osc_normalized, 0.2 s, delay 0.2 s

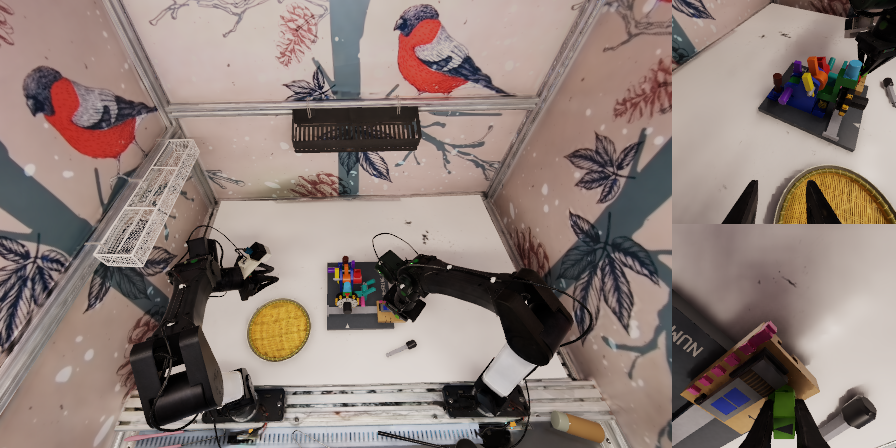R 221 -117 49, 0 2 -100, -66 -75 -1, 12. L 284 242 184, 38 -77 -52, -90 -44 0, 32. Camera -119 63 883, 64 0 -77, -2 -100 -1

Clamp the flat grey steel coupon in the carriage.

[0.005, 0.005, -0.002, 0.004, -0.004, 0.000, 0.39, 0.000, 0.000, 0.000, 0.000, 0.000, 0.000, 0.29]
